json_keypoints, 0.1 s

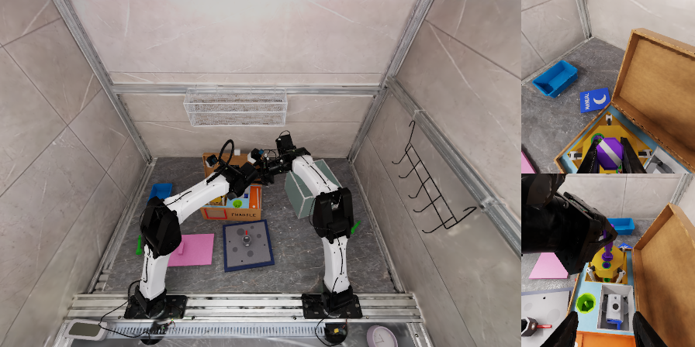R 424 -17 233, -3 90 -44, 100 3 -1, 49. L 417 131 212, 62 58 -53, 67 -74 -4, 19. Camera -131 -48 905, 65 -1 -76, 0 -100 1
{"right": {"points": [428.1, -124.6, 285.7, 389.5, -18.0, 233.4, 458.8, -15.8, 232.7]}, "left": {"points": [343.1, 61.3, 275.3, 430.3, 116.9, 211.4, 404.6, 145.6, 213.0]}}

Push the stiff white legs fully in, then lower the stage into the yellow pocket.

{"right": {"points": [427.9, -124.7, 285.6, 388.9, -18.1, 233.3, 458.9, -15.8, 232.6]}, "left": {"points": [347.3, 69.0, 276.1, 426.1, 129.8, 208.5, 412.8, 144.7, 209.3]}}
